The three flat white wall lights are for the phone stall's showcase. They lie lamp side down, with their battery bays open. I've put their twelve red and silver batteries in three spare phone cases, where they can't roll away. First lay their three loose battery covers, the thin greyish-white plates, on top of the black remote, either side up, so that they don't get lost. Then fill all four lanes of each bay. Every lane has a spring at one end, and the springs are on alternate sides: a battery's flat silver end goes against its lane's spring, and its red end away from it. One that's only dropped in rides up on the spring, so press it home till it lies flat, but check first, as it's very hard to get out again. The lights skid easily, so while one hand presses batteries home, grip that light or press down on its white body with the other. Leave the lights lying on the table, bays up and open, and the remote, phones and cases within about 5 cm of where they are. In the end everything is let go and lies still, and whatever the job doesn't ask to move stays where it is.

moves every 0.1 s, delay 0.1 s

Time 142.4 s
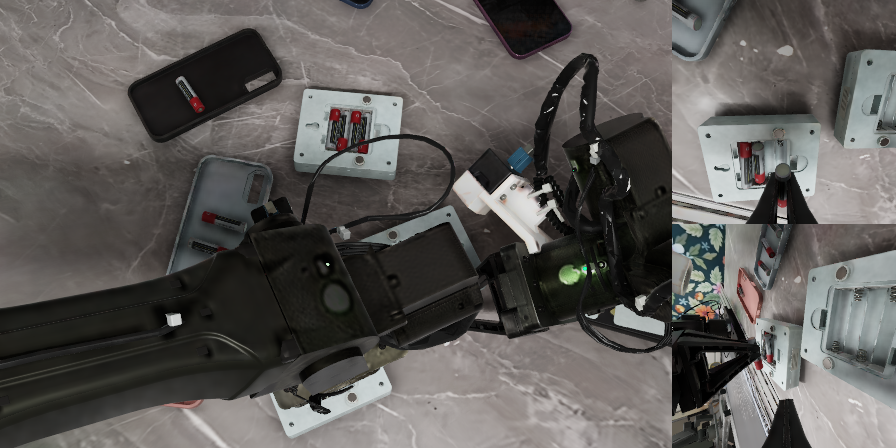C569 R512663294417554489551583523000 L493671287503598520593491535009

L506499501
L506500501
L504500501
hold
hold
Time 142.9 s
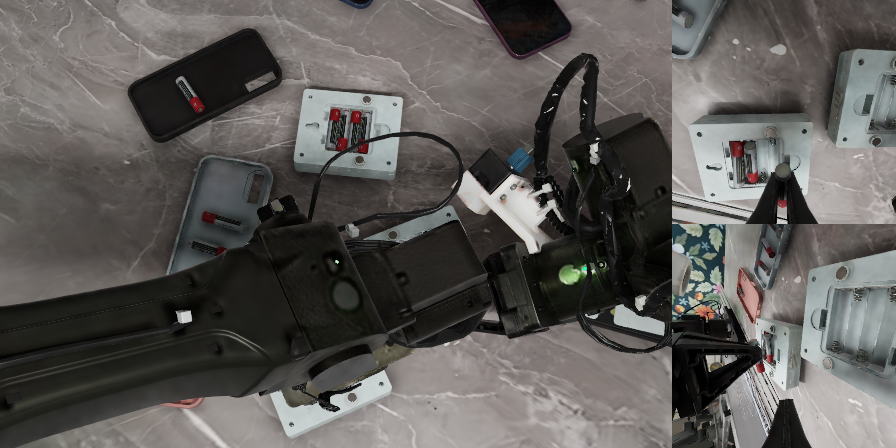C569 R512663294417554489551583523000 L495671288503598520593490536009

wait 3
L498504498499500502500
L497508497499501503500
L496510497498501504500
L496509497498501503500
L496509498498500503500
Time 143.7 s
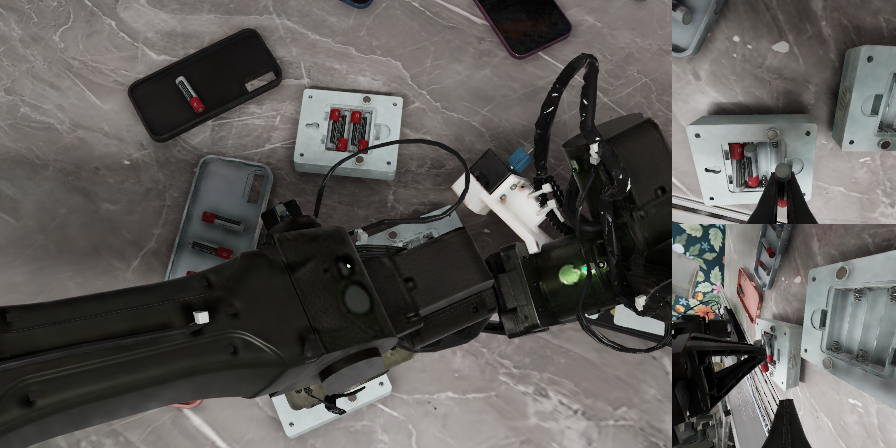C569 R512663294417554489551583523000 L494672287500598519593493536009

L495509498498500503500
L495508498498500503500
L496507498
L496506498
L497504498
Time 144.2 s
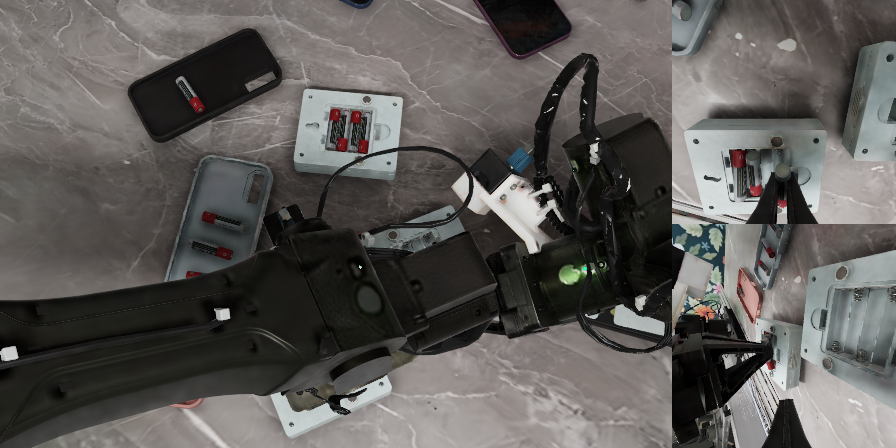C569 R512663294417554489551583523000 L494675287497598518593496536009

L497504498
L497504498
L497504498
L497504498
L497504498
L497504498
L497503498
L498502499
hold
